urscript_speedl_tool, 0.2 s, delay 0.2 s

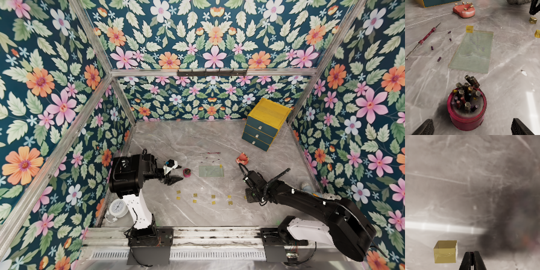R 252 876 294, -1 97 25, 99 -1 11, 3. L -134 861 418, 92 35 18, 20 -1 -98, 70. Camera 906, -1 78 63, 100 1 0

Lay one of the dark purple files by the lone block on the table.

speedl(in_tool([-0.004, 0.002, 0.014, 0.01, 0.01, 0.00]), a=5) # right
rq_move(255) # right
speedl(in_tool([0.004, 0.003, 0.038, -0.01, 0.00, 0.00]), a=5) # left
rq_move(61) # left
